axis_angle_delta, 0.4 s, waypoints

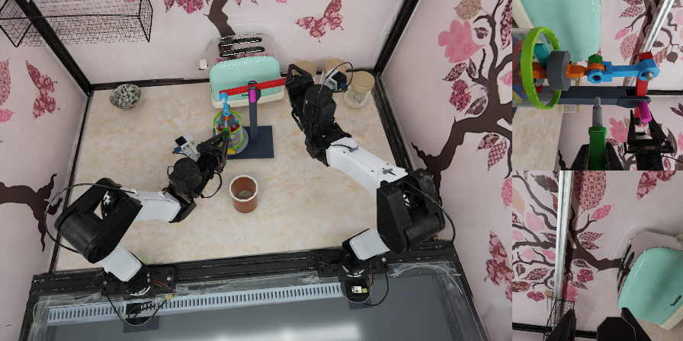R 458 -174 310, 99 13 -3, 0 -25 -97, 40. L 351 30 191, 85 -52 0, 1 1 100, 11. Camera -133 -28 915, 45 -3 -89, -8 -100 -1

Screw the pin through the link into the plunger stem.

right position: 0.2 0.0 -0.1; rotation: 0.71 -0.18 -0.68 0.2; gripper: 4.0
left position: 0.5 0.0 -0.1; rotation: 0.08 0.44 -0.89 1.1; gripper: 0.0
